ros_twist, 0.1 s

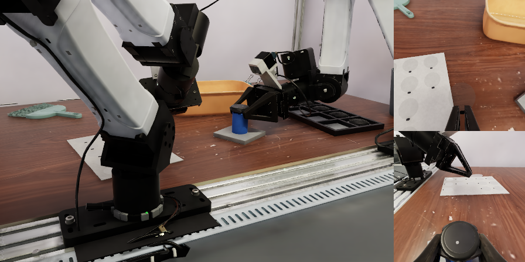R 220 2 57, -7 98 -16, 100 7 -1, 40. L 225 180 80, 80 -13 -59, -10 -99 8, 6. Camera -429 419 266, 86 -41 -32, -43 -90 0

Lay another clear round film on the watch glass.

right_twist: {linear: {x: 0.000, y: 0.000, z: 0.000}, angular: {x: 0.00, y: 0.00, z: 0.00}}
right_gripper: {position: 0.035}
left_twist: {linear: {x: -0.040, y: -0.097, z: 0.048}, angular: {x: 0.10, y: 0.00, z: -0.66}}
left_gripper: {position: 0.002}
